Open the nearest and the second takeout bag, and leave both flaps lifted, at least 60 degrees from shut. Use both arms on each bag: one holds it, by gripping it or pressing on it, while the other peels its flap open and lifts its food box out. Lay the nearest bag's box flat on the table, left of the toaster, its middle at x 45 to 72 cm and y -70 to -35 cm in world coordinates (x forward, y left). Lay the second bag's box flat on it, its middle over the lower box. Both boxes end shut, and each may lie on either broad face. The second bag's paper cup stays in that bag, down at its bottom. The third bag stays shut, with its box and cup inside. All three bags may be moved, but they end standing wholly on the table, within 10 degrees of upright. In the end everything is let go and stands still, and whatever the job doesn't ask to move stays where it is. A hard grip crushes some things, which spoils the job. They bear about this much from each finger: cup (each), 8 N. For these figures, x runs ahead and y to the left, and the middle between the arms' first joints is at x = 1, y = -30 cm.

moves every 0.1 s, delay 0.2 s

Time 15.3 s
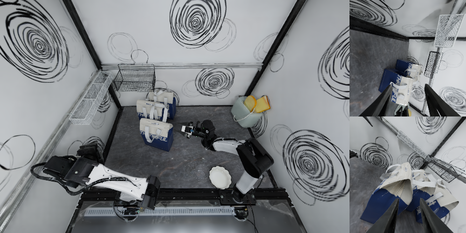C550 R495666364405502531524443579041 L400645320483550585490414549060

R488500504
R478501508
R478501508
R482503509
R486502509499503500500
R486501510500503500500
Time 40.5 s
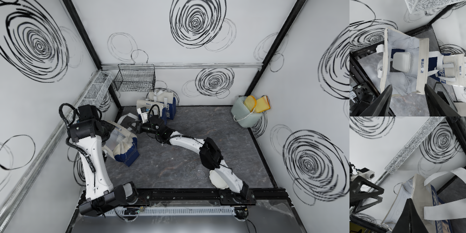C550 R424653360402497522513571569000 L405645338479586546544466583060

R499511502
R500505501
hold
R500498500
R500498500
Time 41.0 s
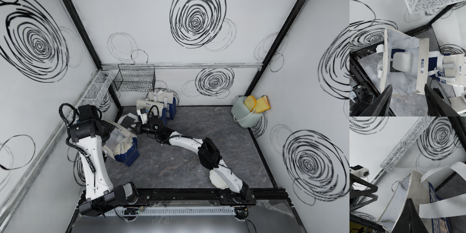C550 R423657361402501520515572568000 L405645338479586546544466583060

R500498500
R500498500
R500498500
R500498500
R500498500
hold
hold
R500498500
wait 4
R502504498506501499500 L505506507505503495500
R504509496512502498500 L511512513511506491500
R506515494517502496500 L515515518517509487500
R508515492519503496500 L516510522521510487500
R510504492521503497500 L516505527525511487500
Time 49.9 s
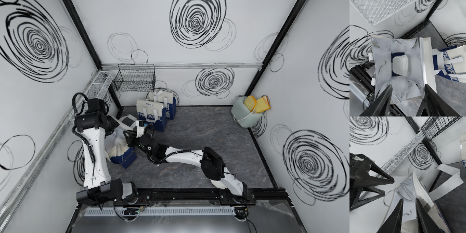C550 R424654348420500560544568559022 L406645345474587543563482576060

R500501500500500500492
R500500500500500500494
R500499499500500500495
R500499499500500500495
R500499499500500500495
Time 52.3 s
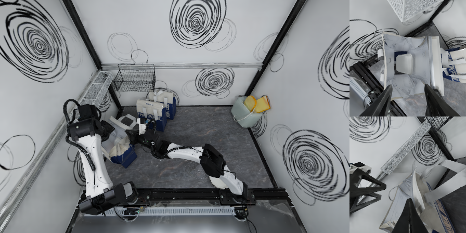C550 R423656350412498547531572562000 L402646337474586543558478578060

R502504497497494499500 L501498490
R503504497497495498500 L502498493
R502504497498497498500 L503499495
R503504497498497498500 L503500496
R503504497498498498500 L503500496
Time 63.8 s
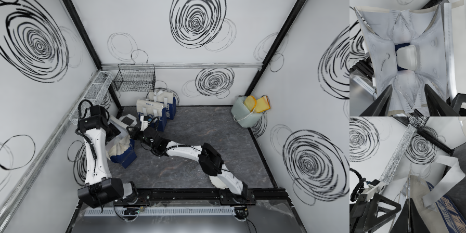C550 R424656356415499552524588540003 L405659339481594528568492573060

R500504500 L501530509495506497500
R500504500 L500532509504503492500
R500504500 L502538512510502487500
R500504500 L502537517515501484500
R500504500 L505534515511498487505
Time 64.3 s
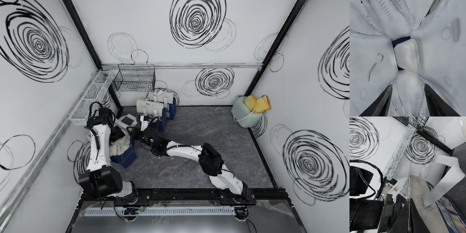C550 R424657356415500552524588540003 L406673343487597519572496569060

R500503501 L508533513506496489505
R500503501 L507527512504494493500
R500503501 L507527508500493494500
R500503500 L504525506499494496500
R500503500 L504523504498495497500
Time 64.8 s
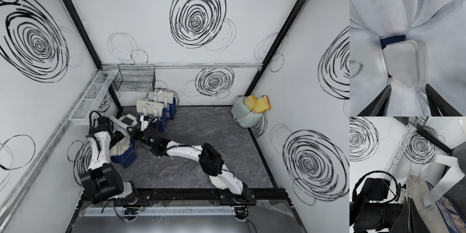C550 R424657356414500552524588540003 L406686346498596527566481573064

R500503500 L503522502498496498500
R500503501 L502522501498496499500
R500503501 L502516501498497499500
R500503501 L502510501
R500503500 L498501495496499501500
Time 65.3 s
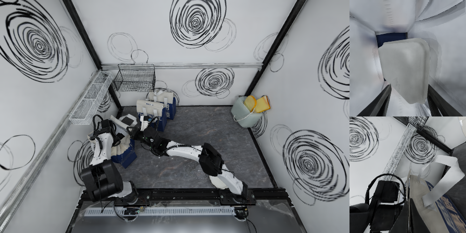C550 R424657356414500552524588540003 L407695346499597526561480577064

R500503500 L493496489495499503500
R500503500 L490492484493498504495
R500503500 L488488480492498505495
R500503500 L485484477489498507492
R500503501 L483484473486498509492
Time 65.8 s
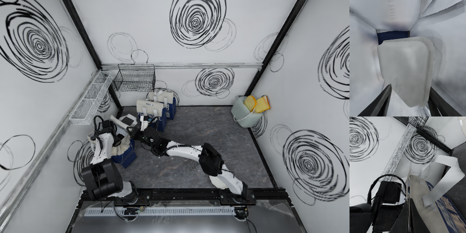C550 R424657356414500552524588540003 L406695345498597524560483578062

R500503501 L483484471482498512492
R500503500 L483486469479498513492
R500503500 L485491472478499512492
R500503500 L488496474479499511492
R500503500 L490499476480500509492
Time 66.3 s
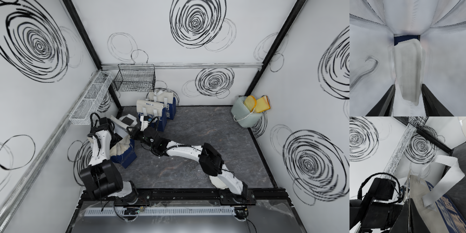C550 R424657356414500552524588540003 L401689340487598513559498581048

R500503500 L492498478483500508492
R500503501 L493496484488499506492
R500503501 L493496486490499506495
R500503500 L493496485491499505495
R499503499 L493496485491499505506
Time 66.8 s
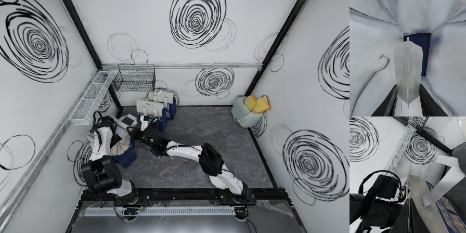C550 R424657356415500552524588540003 L399689337480598500560512579039

R499503499 L493496485491498505500
R499503499 L494496485491499505500
R499503499 L494497485491498504500
R499503499 L495498485492498503500
R499503499 L496499486494498503500
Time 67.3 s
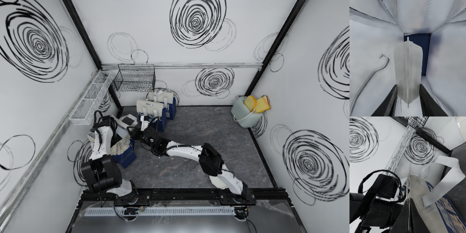C550 R424657357415500553525588540003 L399689337478598499560514578039

R499502499 L498500488495498502500
R499502499 L499501490496499501500
L499501491496499500500
L500501492497500500500
L500501493
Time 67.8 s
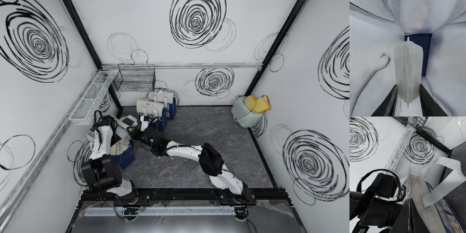C550 R424657356415500552525588540003 L398688336476597496559518579039

L501502495
L501502496
L501502496
L501502496
L501501497
L501501497
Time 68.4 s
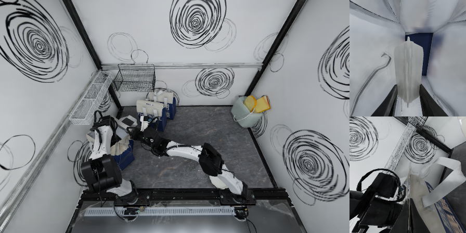C550 R424657356414500552525588540003 L398688335475597494559520578039

L501501498
hold
hold
hold
R501500502
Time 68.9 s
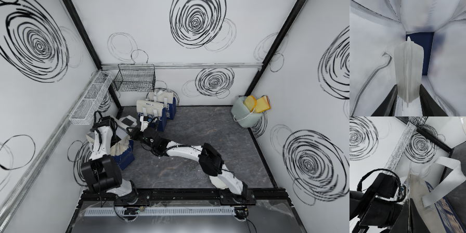C550 R423657356414500551524588540003 L398688334475597494559520579039

R501500502 L501503502501500497504
R501500502 L502505504503500494500
R501500502 L503508506505500492500
R501500503 L504510508507501490500
R502500505 L505511511508501489500
R504500508500503501500 L507512514509502488500
R505501510500504500500 L508512515509502489514
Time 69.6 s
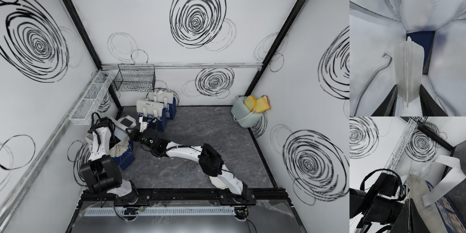C550 R422657354413500549523588541003 L397689333479598494558517580039

R506501512500504500500 L509512516508503490511
R507501514500505500500 L509512520508502491508
R507501514500505500500 L504507528511501493500
R507501514500505500500 L503507530512501493500
R507501514500505500500 L503508531512501492500
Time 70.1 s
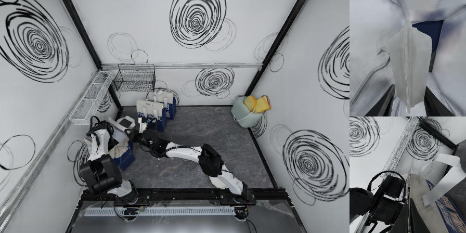C550 R422657352412500548523588541003 L398693329486598490559517579051

R507501514500505500500 L503510531511501493500
R507501514500505500500 L502510531511501493500
R506501513500505500500 L502507531512502495500
R506501512500505500500 L502504531513502496500
R505501511500505500500 L501502530513502497494
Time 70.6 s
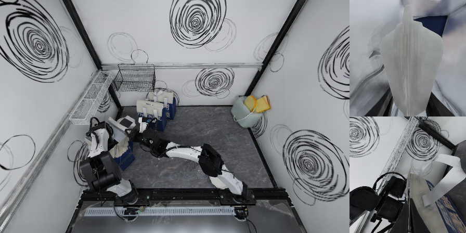C550 R422657353412500548523588541003 L398695329491599487559516579051

R505501511500504500500 L501502530513501497494
R505500511500504500500 L501502529513501497488
R505500511500504500500 L500502528512501498488
R505500510500504500500 L499501527511501498488
R505500510500504500500 L498501525510501499488
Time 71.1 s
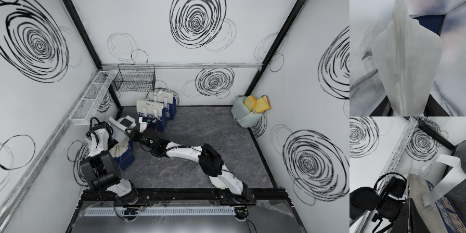C550 R422657353413500549523588541003 L399696330493599489560513579042

R505501510500504500500 L498501524510501499488
R505500510500504500500 L498501522509501500494
R505500510500504500500 L498501522509501500494
R505501510500504500500 L498501521509501500494
R505500510500504500500 L498501521509501500504
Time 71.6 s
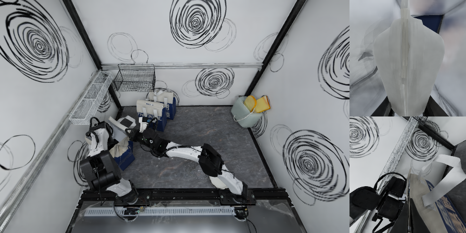C550 R422657353413500549523588541003 L399696330494599489560512579040

R505500510500504500500 L498501521509501500500
R505500510500504500500 L498501521509501500500
R505500510500504500500 L497501521509501500500
R505500510500504500500 L498501521509501500500
R505500510500504500500 L497501521509501500500
R505500510500504501500 L497500520508501501500
R505500510500504500500 L497500520508501501500
R505501510500504500500 L497500520508501501500
R505500510500504500500 L497492520508500501500
R505500510500504500500 L498484519508500501500
R505500510500504500500 L499477519507499502500
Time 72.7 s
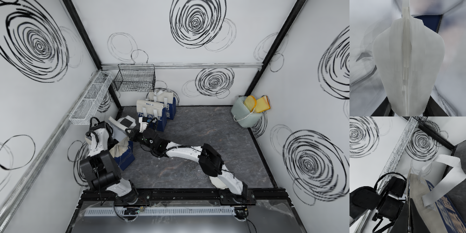C550 R422657353413500549523588541003 L399696331495599490560511579040

R503500508500503500500 L500471515506499503500
R501500502 L501477510505499502500
L501484504503498502500
L500489502502498502500
R499499498 L500490503503498502500
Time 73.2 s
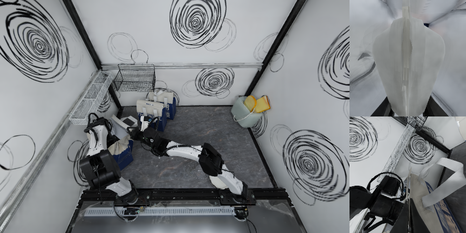C550 R424657356415501553525588540003 L399691335494600495561508579040

R499499499 L500490503503498502500
L500490503503498502500
L499490503503498502500
R499499499 L499492502502498502500
R499498499 L499494501
R499498499 L499496501
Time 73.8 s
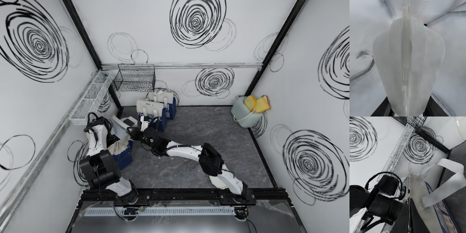C550 R424658356415501553526588540003 L399690336495600495560507580040

R499498499 L499497501
R499498499 L499497501
R499498499 L499498500
R499497499 L498499500
R499497499
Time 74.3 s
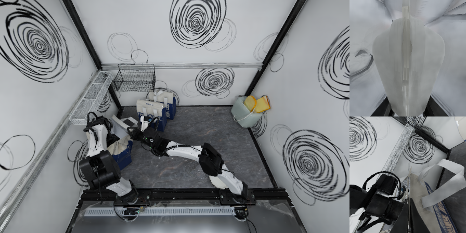C550 R424658356415502553526588539003 L399689336494600496559507581040

R499497500
R499497500
R499493500 L505489501499493502500
R499488500 L511478502499486504500
R500486500 L512465500504487506500
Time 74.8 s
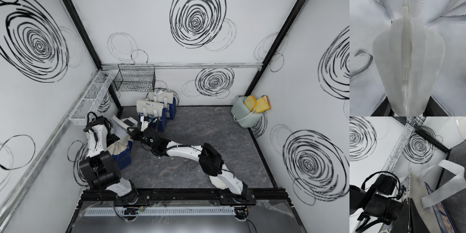C550 R424658356415502552526588539003 L399688336493600496558507581040

R500482499 L509460495509491507500
R500482499501500503500 L506466489509495506500
R502482502501502503500 L509460494515499506500
R504490506500504502500 L513455500519503505500
R506497509499506500500 L514460503518503503500
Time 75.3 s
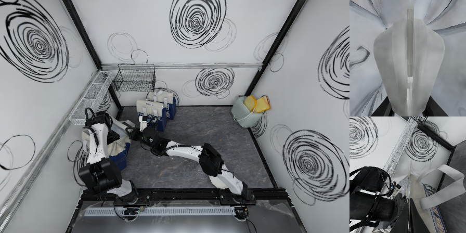C550 R422656354412500548523588541003 L400676335482598501550508586040

R507506511498507497500 L517457508521503499500
R507517513497508494500 L520454511524503496500
R507510514498507496500 L518463510520502495500
R507487511501506503500 L517466510517506498500
R507486510501505503500 L520462511517510501500
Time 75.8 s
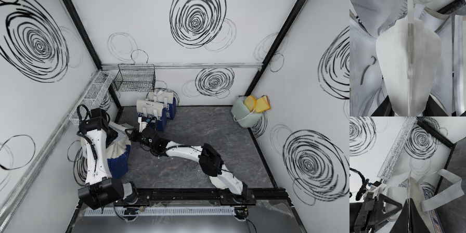C550 R422658353412503547525588540003 L402660335475594522551493586040

R507487510501505502500 L520464510516511501500
R506488509501504502500 L520458509518513503500
R501480500503500505500 L515461508515514504500
R497476493503497507500 L512473511510513503500
R495474490504496508500 L512471514511515504500
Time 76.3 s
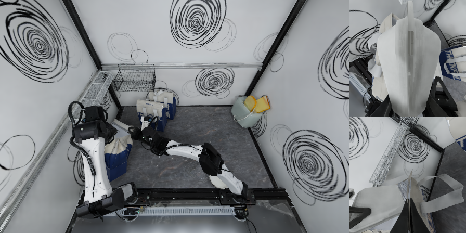C550 R425662358417509554533587536002 L407645335472586543557479579040

R496474492504496508500 L512467514512516504500
R496474492504497508500 L512467514512516504500
R497476493503497507540 L509461515513514507500
R498479494503498506540 L507460515513512509500
R499483496502499504527 L506462516512510510500
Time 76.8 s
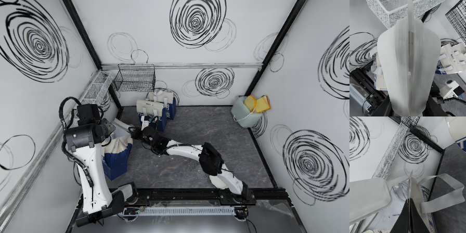C550 R425660358416507554531588537010 L409631335472577558567473569040

R499488496501499503505 L509470518511509505500
R500492497 L512478520510507499500
R513496490 L516486522508507493500
R527498484 L520492523508507489500
R534498481 L521497523507506488500
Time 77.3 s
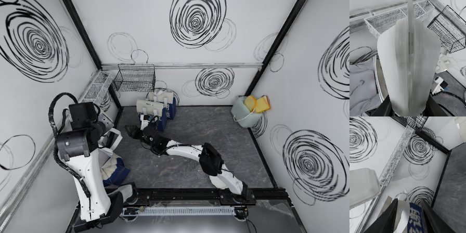C550 R424656357415502553526588539045 L412618335472566570574469559040

R540486484502502501500 L522498522507506487500
R543480488503504501500 L523497522507506486500
R547484492503505499500 L523497522508506486500
R549489496504506496500 L526497523507506485500
R550494500504507494500 L529497524507506485500
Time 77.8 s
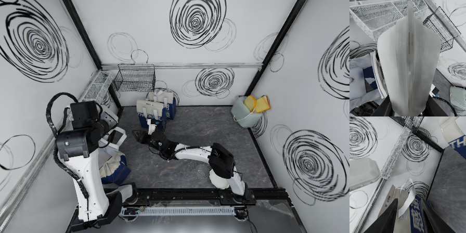C550 R437658350415505553529587539045 L418617337482565574571457556039

R552499504503509493500 L531496525507506484500
R540500506503508494500 L525496524506505487500
R542502508502509493500 L528497525504505486500
R546505509502509491500 L534499526502505484500
R554510507502509489500 L541499528501506482500
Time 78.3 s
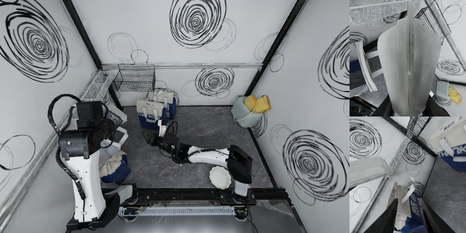C550 R452654346417506556535584541045 L427617338494564576565445552039

R544508508501508491500 L533498525501505485500
R544508508501509491500 L533500524501504485500
R545512507501509490500 L537501522501504484500
R553517505501509487500 L544503524501505483500
R544514507501508489500 L536504525500503485500
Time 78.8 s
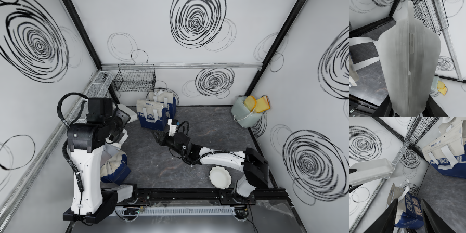C550 R467652345422509562542581542045 L438618342507566574558437551039

R544511506501508490500 L537509527500502487500
R546514505500509489500 L540512528500502487500
R553519504500510487500 L547515528500503487500
R544516506500509489500 L536509526501501489500
R544516506500508489500 L537508527502501489500
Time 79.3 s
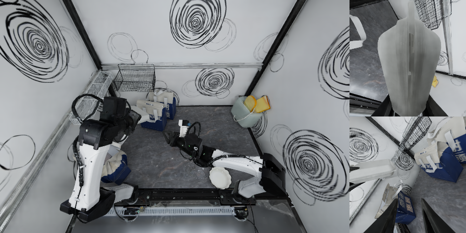C550 R482651345427513567551576541045 L451622344519568571550431552039

R546519505500508487500 L540511527502501488500
R553522503499509486500 L548516528501502488500
R544519503499508488500 L540512525501501489500
R544518503499508488500 L540510526502501488500
R546522503499508487500 L542512526501501488500
